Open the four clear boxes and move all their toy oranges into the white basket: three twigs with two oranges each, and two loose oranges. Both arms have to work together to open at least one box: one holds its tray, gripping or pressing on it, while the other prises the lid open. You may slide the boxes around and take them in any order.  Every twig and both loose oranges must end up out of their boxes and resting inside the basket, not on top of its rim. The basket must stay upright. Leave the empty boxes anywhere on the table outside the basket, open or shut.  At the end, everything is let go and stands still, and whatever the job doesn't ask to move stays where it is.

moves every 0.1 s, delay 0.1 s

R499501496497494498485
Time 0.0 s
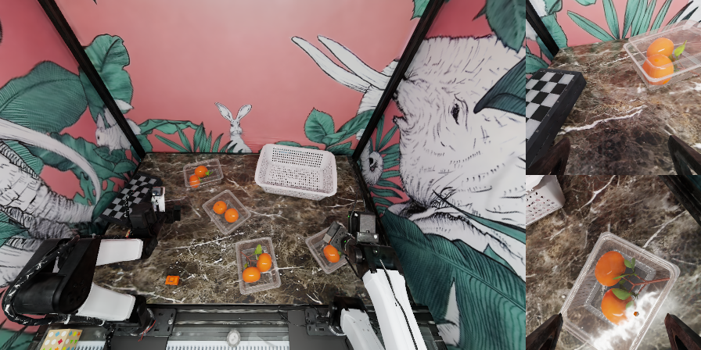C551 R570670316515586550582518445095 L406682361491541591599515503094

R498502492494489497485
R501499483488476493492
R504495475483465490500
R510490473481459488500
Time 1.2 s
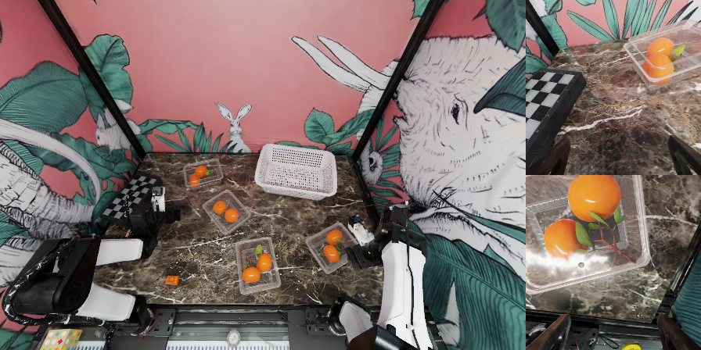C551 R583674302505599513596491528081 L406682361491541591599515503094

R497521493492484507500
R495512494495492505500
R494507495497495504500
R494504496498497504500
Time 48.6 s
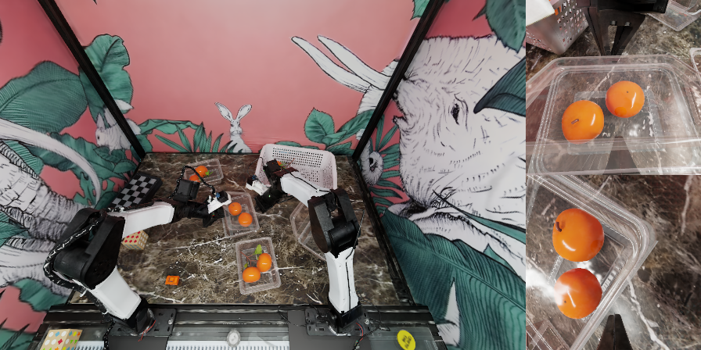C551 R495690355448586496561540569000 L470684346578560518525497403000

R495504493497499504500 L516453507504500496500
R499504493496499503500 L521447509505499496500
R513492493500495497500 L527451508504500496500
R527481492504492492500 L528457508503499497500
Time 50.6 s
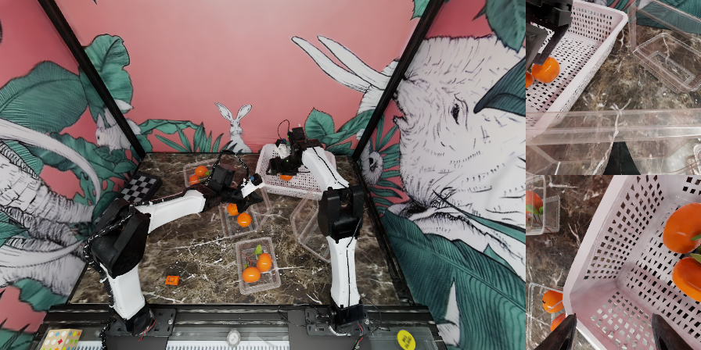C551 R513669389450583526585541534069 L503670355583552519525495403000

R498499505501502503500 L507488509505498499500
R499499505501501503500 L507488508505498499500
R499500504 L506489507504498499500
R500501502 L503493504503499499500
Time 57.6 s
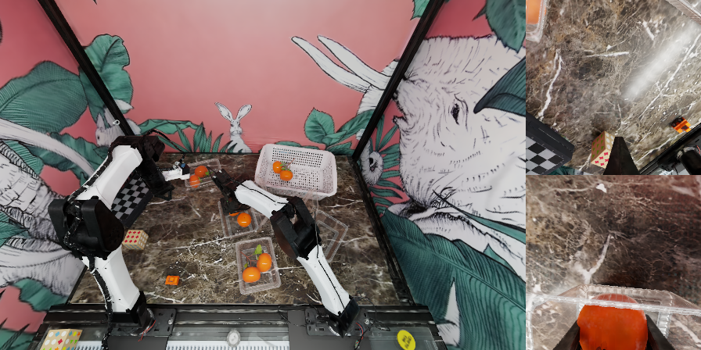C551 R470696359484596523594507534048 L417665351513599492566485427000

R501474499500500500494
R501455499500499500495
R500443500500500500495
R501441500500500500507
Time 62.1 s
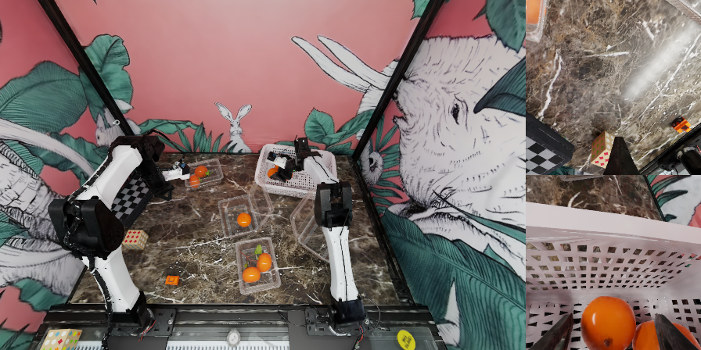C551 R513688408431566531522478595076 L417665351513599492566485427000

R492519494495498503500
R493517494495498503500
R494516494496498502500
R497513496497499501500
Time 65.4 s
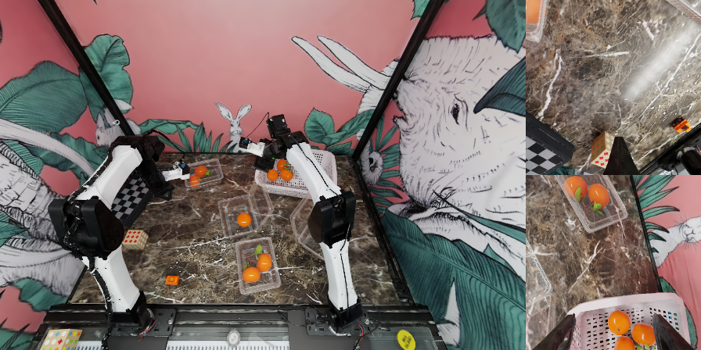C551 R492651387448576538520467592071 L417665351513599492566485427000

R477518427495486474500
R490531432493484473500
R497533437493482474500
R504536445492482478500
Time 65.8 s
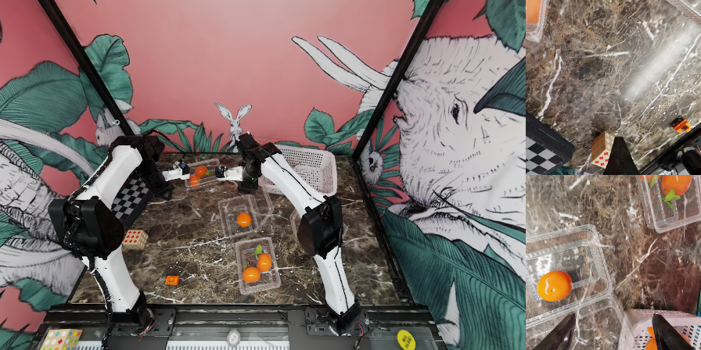C551 R482664363467592521496477597071 L417665351513599492566485427000

R508540451490483480500
R509530466492488486500
R507522479494492492500
R503509490497495497500
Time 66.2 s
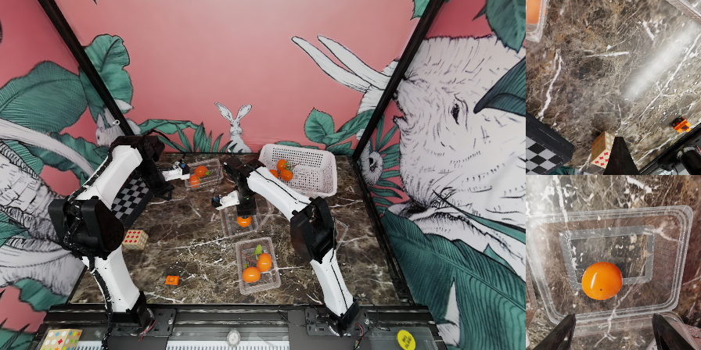C551 R485679348487599505478493597071 L417665351513599492566485427000

R500499496500496500500
R496491500501497502500
R496489500502497502500
R496489500502497503500
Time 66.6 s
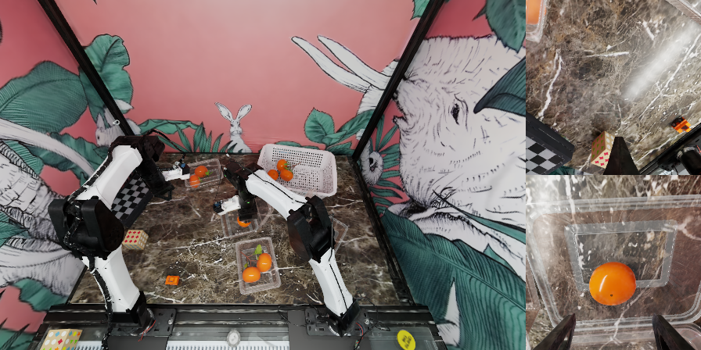C551 R486683346491600502477496597071 L417665351513599492566485427000

R496488500502497503500
R496489500502498503500
R496489500502498503500
R496489500501499503500
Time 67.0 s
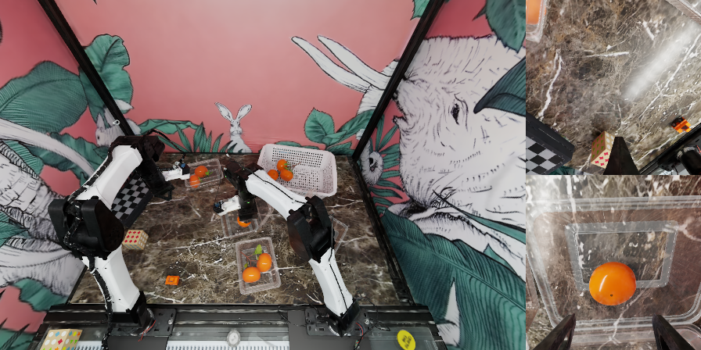C551 R486683346491600502475496597071 L417665351513599492566485427000

R496489500
R496490500
R498491500
R499494499
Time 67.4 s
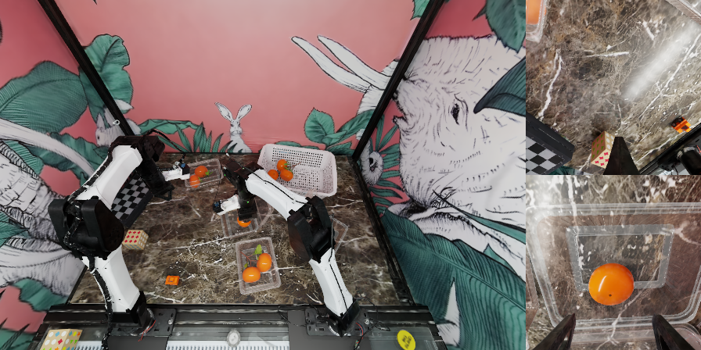C551 R485682346489599502474495597071 L417665351513599492566485427000

R500496500
hold
hold
hold
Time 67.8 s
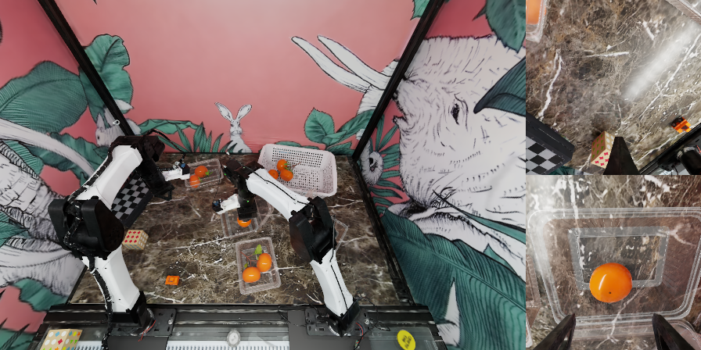C551 R485680346488599503474494597071 L417665351513599492566485427000

hold
R500504500500500499500
R500508500500501498500
R499521500499501497500
R499535500499501496500
R498548500499501496500
R499558501498501496500
R499551503499501496495
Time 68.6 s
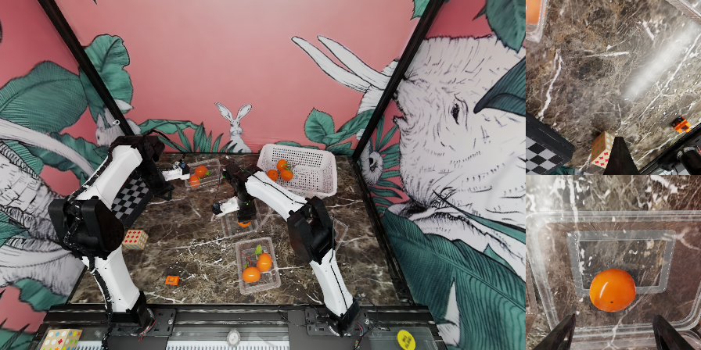C551 R484685345488599502474495596071 L417665351513599492566485427000

R499541504500502497495
R499529504500502498494
R500522502500501497494
R502521500499501497494
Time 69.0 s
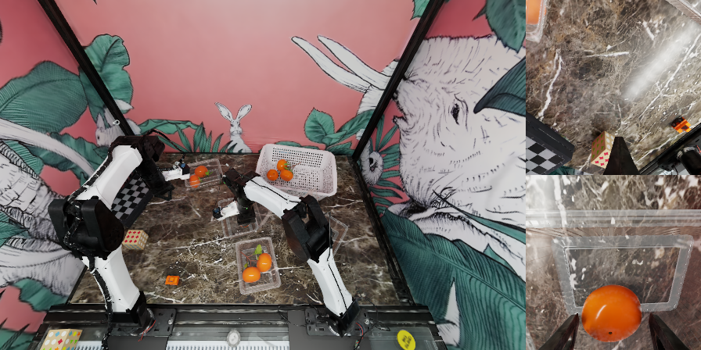C551 R483692346488599503474494596064 L417665351513599492566485427000

R503521499499501496494
R504521499498502496494
R505522498498502496494
R505520498498501496494
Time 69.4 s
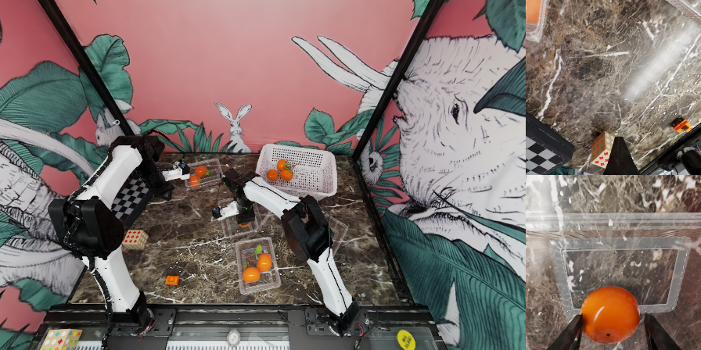C551 R483693346488599503474494596055 L417665351513599492566485427000

R504514499499501497494
R503504499499501497494
R503497498499501498494
R503477498499500498494
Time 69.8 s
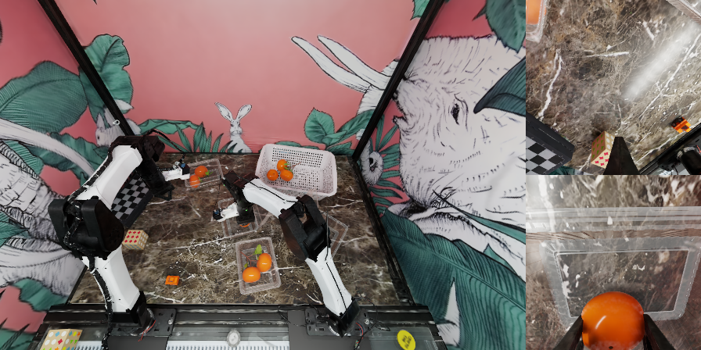C551 R483695347489599503474494596049 L417665351513599492566485427000

R503458498498500498495
R502447498499500499495
R502444498499500500507
R505462494
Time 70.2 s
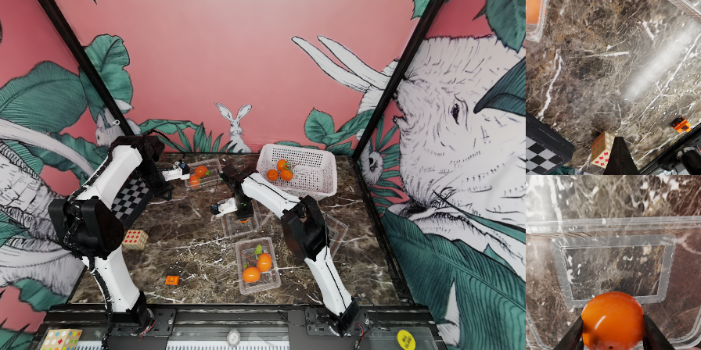C551 R482686348490599504475494597049 L417665351513599492566485427000

R506476492
R506489492497500498500
R504492494
R502491497
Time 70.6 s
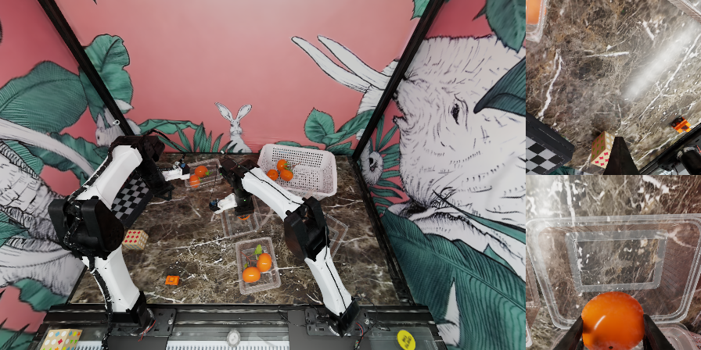C551 R483680347492600502475496597049 L417665351513599492566485427000

R500491499
R499491500
R499493501
R499496500
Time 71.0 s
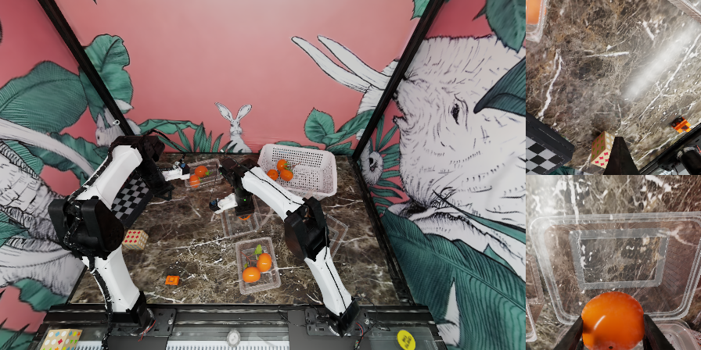C551 R484679346492600501475497597049 L417665351513599492566485427000

R500497500
R499497500
R499497500
R499498501
R499498500
R499498500
R499498500
R499498500
R499498500
R499498500
R496494506504503503500
R493490512506506504500
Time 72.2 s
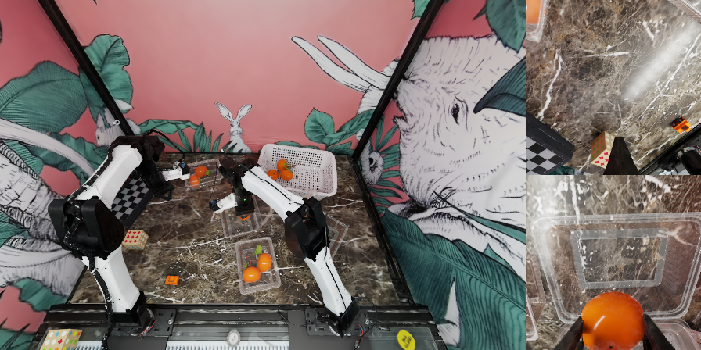C551 R484679346492600501475497597049 L417665351513599492566485427000

R484473528514515511500
R477457543521523517500
R476441560525531524500
R479430570526536529500
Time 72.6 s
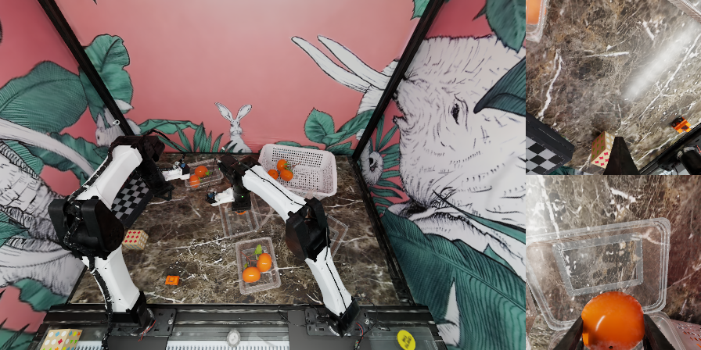C551 R479674352484598512488486598049 L417665351513599492566485427000

R491430576523540532500
R505434580520543533500
R523445582516545532500
R533451582513546531500
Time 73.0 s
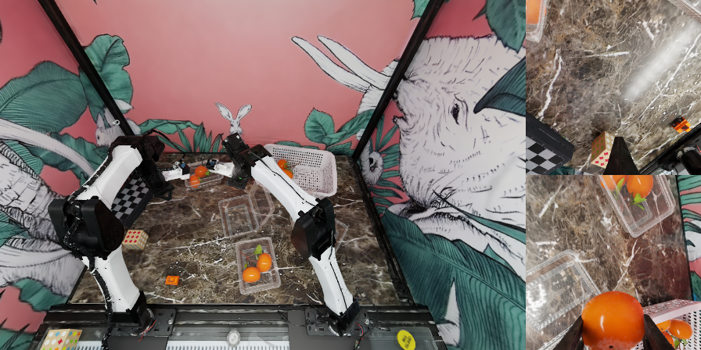C551 R476657372468586540530469590049 L417665351513599492566485427000

R547464578510546529500
R557475576508546526500
R566501569504545522500
R571516563501544518500
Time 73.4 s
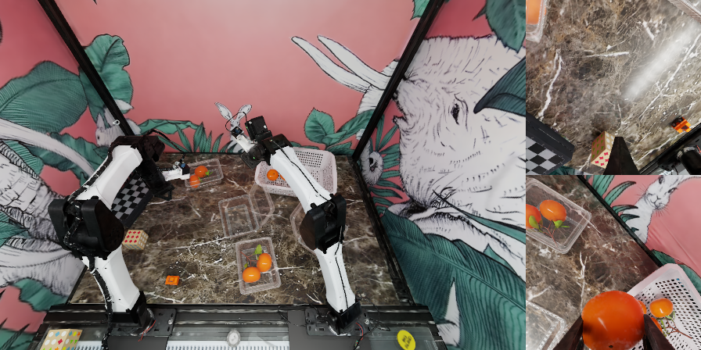C551 R491647394469574560572477565049 L417665351513599492566485427000

R573535556498543515500
R574550549495542513500
R573561541494541511500
R573566535495540509500
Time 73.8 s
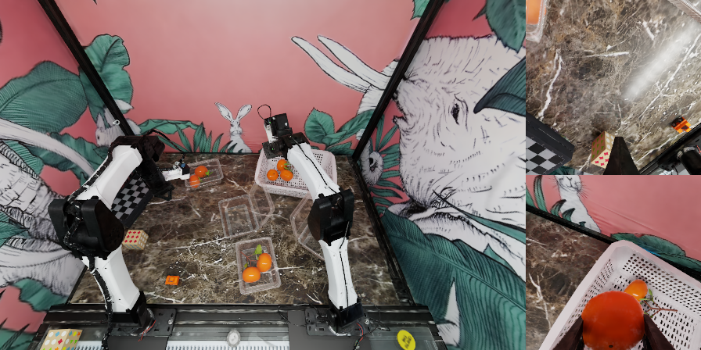C551 R514654409485573567595492530049 L417665351513599492566485427000

R566571529496537508500
R561574526497534507500
R546571520497526504500
R535567516497518501500
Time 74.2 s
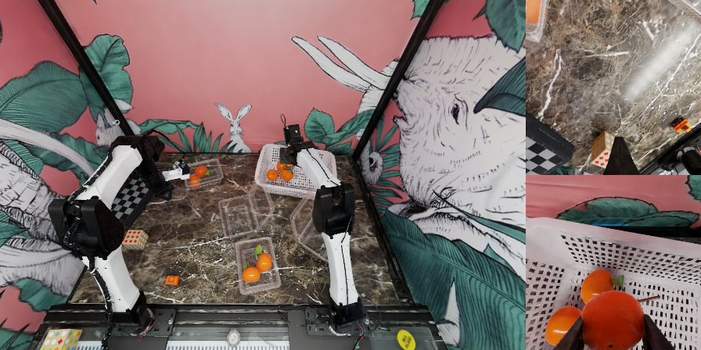C551 R534674415502579561600500497049 L417665351513599492566485427000

R521552513498511499500
R514540512500507498500
R509529509501505498528
R507522508501504498528
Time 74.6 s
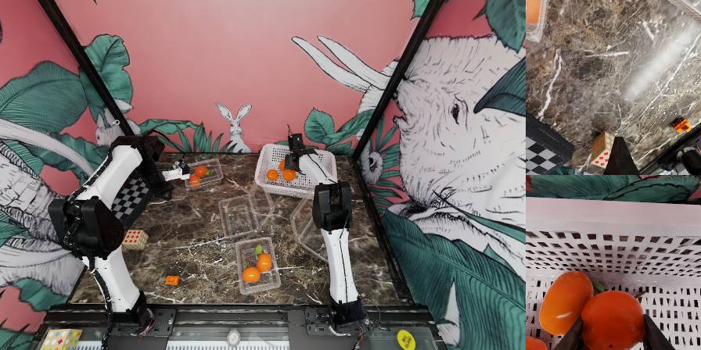C551 R540687417507581558599501487055 L417665351513599492566485427000

R507520506501503498516
R507519506501503498500
R507517505501503498500
R506517505500503498500
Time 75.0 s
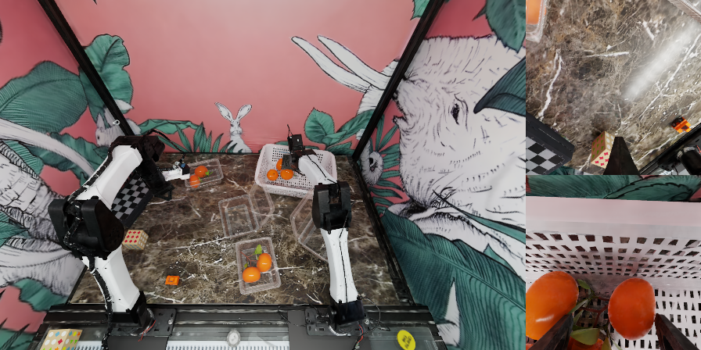C551 R540688418507581558599501486076 L417665351513599492566485427000

R506518504500503498500
R507518504500503498500
R506515503500502498500
R505513501
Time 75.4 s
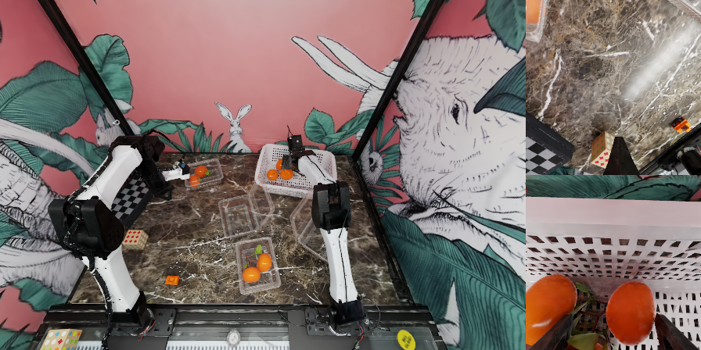C551 R540689419508580559599501485076 L417665351513599492566485427000

R503512499
R502510497
R501509496
R500507496
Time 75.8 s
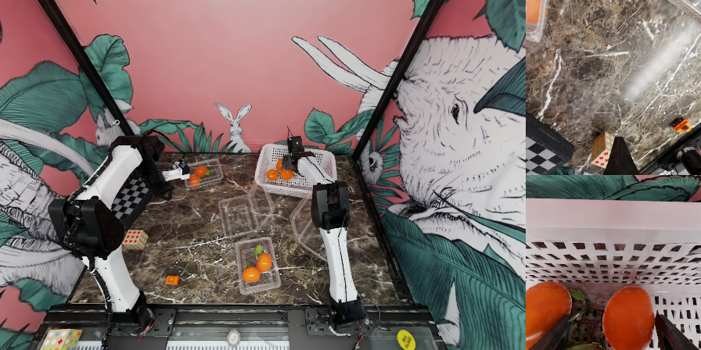C551 R541691420509579561599500484076 L417665351513599492566485427000

R500506495
R500505495
R500505496
R500504496
R500504496
R500504496
R500504496
R500504496
R499503497
R499503497
R500503497
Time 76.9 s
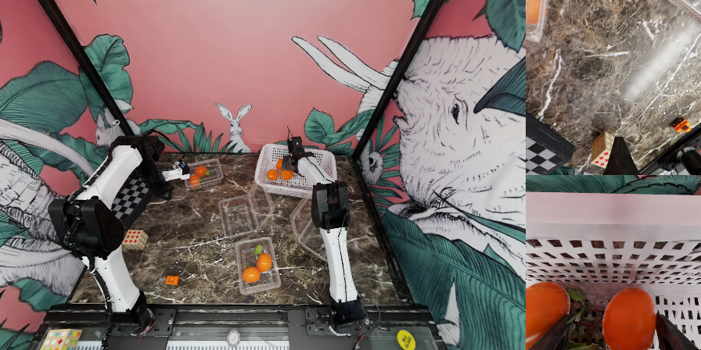C551 R541691420509579560599501484076 L417665351513599492566485427000

R500503497
R500503497
R500502498
R500503498
R500502498
R500502498
R501502498
R501502498
R501502498
R500502498
R500496496 L501498500501495499500
R500491495 L501495501502489497500
R499472489 L497489500503473491500
R497454483 L492482499504459486500
R486436488506496498500 L484477494505449483500
R473418500515493499500 L479473493506445482500
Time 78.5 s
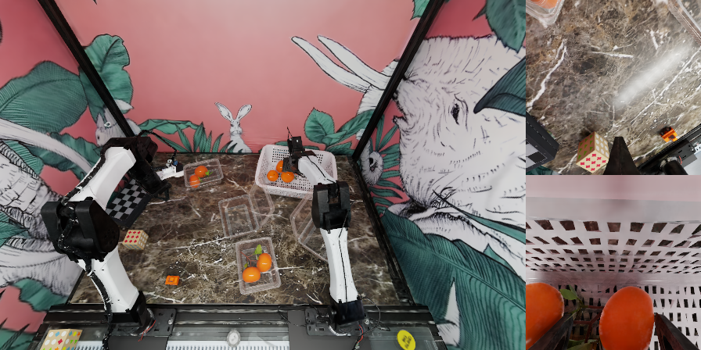C551 R542692414510584553599498485076 L414664350521598497582480446000

R451400513525487498460 L480478491504454484500
R435384522533484499460 L481485491503464487500
R423378524538480498469 L490493494501478491500
R417376523540478498489 L496497496501487495500
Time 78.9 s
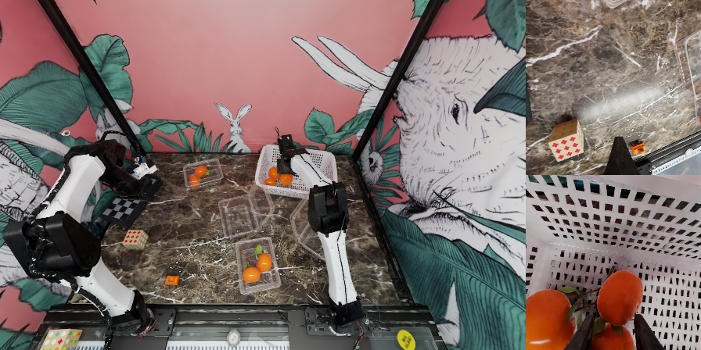C551 R528684409507585553600492500034 L405658347531594511594470487000

R415381519541478497494 L502495500502494497500
R414385516541478497500 L503494501503497498500
R413395508540478495500 L503494501504498499500
R411401502540478495500 L502494501504498499500
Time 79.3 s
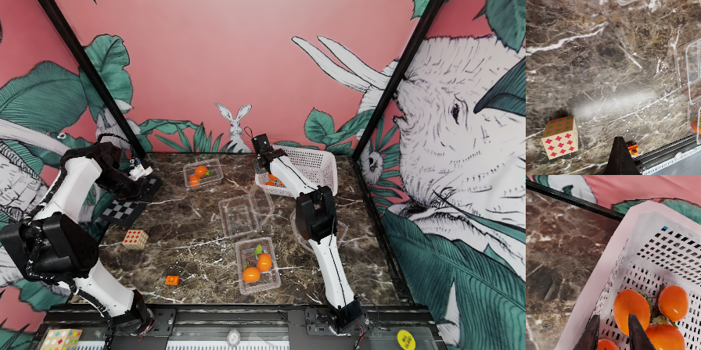C551 R502675406497576565594480527026 L404659346533594512594467493000

R409414495538477494500 L502494500504498499500
R408426489536477493500 L502493500503499499500
R415442485534479492500 L502494500503499499500
R420454485533481492500 L501496501
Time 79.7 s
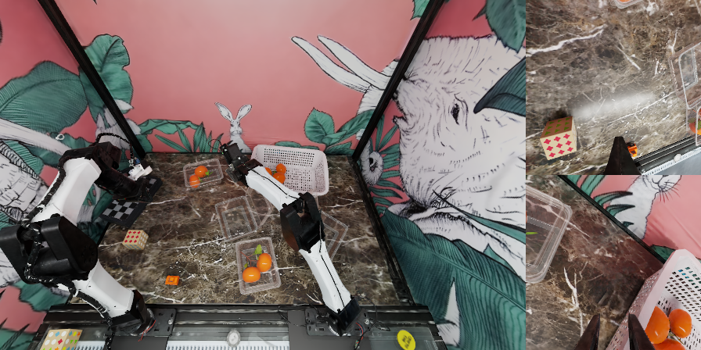C551 R474670397487566574577460550026 L405658346533593514594467494000

R424470485532483492500
R424481484532484493500
R428489484530487497500
R432490485528488501500
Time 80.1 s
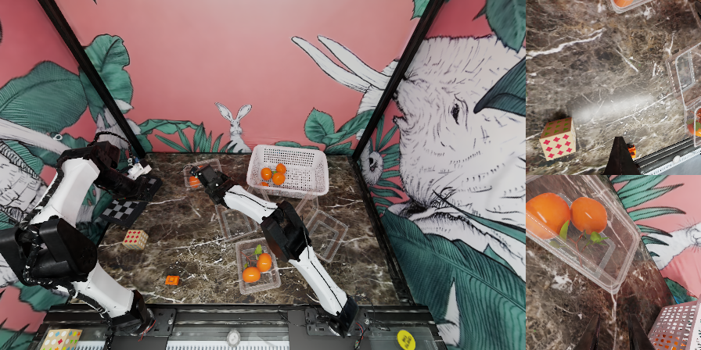C551 R452680384481559578551438560026 L405657347534593516594467494000

R448480493523493507500
R462471501519497511500
R475453510517501516500
R482443517516503518500
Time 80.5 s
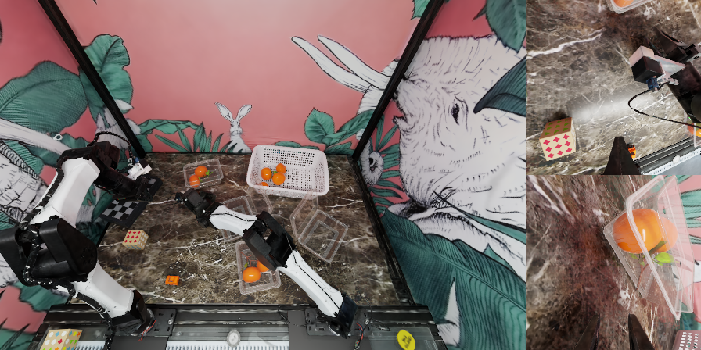C551 R439695375477557579533428562026 L405657347534593515594467494000

R484438518515503519500
R484439518514503519500
R484439517514503519500
R484439517514503520500
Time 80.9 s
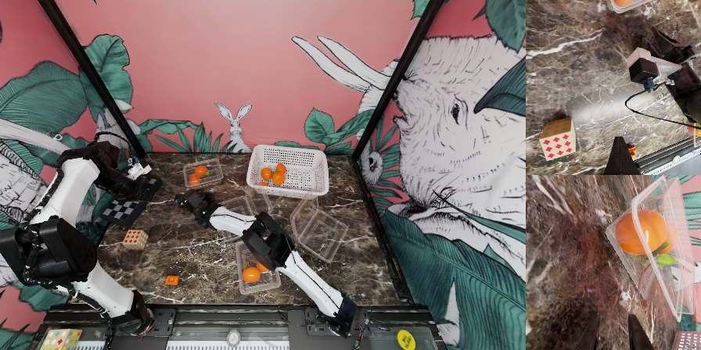C551 R439695375477556580532427560026 L405657347534593515594467494000

R484441516514503519500
R486445515512502518500
R488451512510502516500
R491459509508501513500
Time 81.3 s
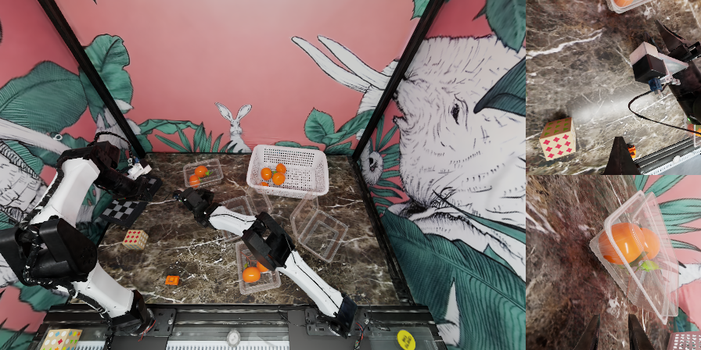C551 R437690378475550583538426556026 L405657347534593515594467494000

R493468506506501510500
R495480504504500507500
R497492502502500504500
R499502500
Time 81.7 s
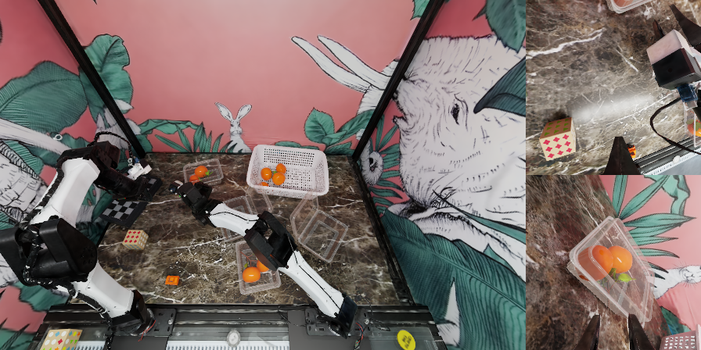C551 R434680380471542586546427550026 L405657347534593515594467494000

R500506499
R501507499
R501507499
R501507499
R501507499
R501507499
R500507499
R500507499
R500507499
R500509499501498494500
R499512500504496490500
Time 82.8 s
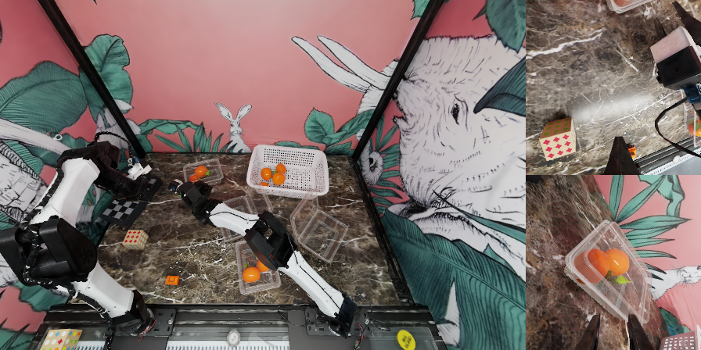C551 R434679380471540587547427550026 L405657347534593515594467494000

R498521502513489474500
R496530504521484460500
R495535506524482454500
R494538506525482454500
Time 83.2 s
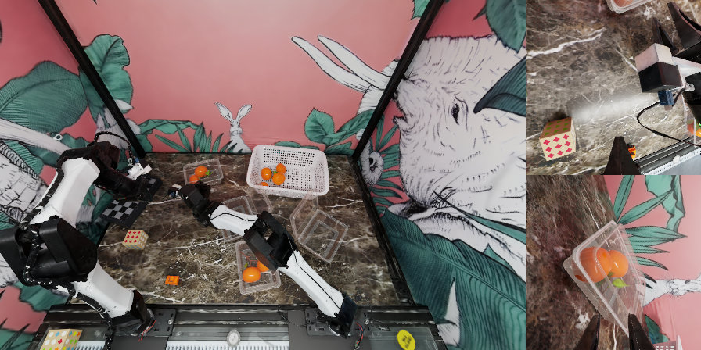C551 R434681381470536588525414544026 L405657347534593515594467494000

R495529506518487466500
R496517508513492478500
R494507515508496489500
R491502523505498494500
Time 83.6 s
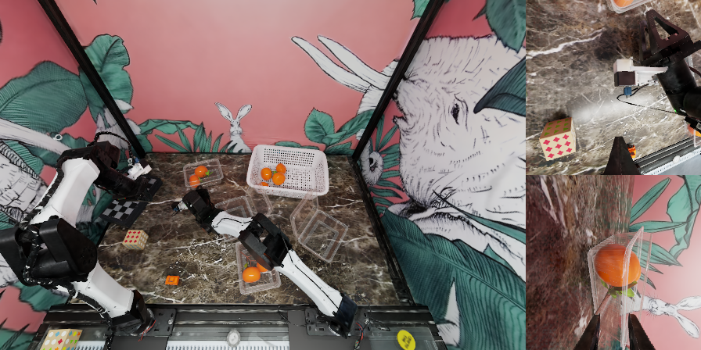C551 R433689382469533589491405531026 L405657347534593515594467494000

R491503522503499497500
R495510515501499496500
R498518507499499494495
R497522503498498494495
